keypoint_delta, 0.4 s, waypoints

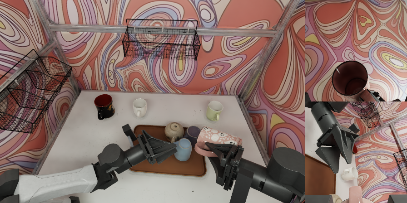R 167 452 235, -79 24 56, 12 -84 53, 19. L 64 491 252, 89 -21 41, -17 -98 -13, 40. Camera 790, 0 72 69, 100 1 0

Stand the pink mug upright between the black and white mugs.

R500499500502484511498515491 L496491496499497496501487496
